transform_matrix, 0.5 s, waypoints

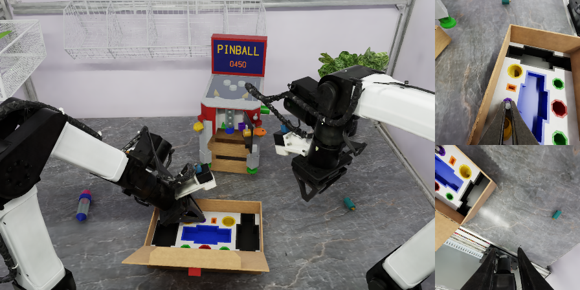R 187 -190 165, 7 5 -100, 57 -82 0, 36. L 242 44 49, 9 -70 -71, -99 -13 1, 7. Camera -357 22 678, 81 -3 -58, -4 -100 0
right matrix: 0.819 0.570 0.074 0.187 0.567 -0.822 0.052 -0.190 0.091 -0.001 -0.996 0.165; gripper: 0.036
left matrix: 0.095 -0.992 0.086 0.242 -0.702 -0.128 -0.701 0.044 0.706 0.006 -0.708 0.049; gripper: 0.007

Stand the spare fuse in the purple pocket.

right matrix: 0.819 0.569 0.073 0.187 0.567 -0.822 0.052 -0.190 0.089 -0.001 -0.996 0.165
left matrix: 0.088 -0.992 0.093 0.243 -0.704 -0.128 -0.698 0.044 0.705 -0.004 -0.710 0.046; gripper: 0.022
